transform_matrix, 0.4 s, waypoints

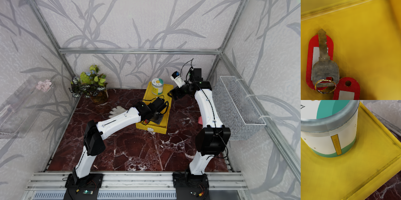R 451 -222 288, 55 49 -68, 67 -74 0, 91. L 328 -115 170, 44 -27 -85, -52 -86 1, 44. Camera -122 -65 887, 64 -1 -77, 0 -100 1
right matrix: 0.501 0.669 0.550 0.451 0.455 -0.744 0.490 -0.222 0.737 0.005 -0.676 0.288; gripper: 0.091
left matrix: 0.733 -0.518 0.440 0.328 -0.440 -0.855 -0.274 -0.115 0.519 0.007 -0.855 0.170; gripper: 0.044

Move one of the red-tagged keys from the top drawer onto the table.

right matrix: 0.511 0.663 0.547 0.451 0.447 -0.748 0.490 -0.222 0.734 -0.006 -0.679 0.288
left matrix: 0.738 -0.514 0.437 0.329 -0.441 -0.857 -0.264 -0.113 0.511 0.002 -0.860 0.164; gripper: 0.000
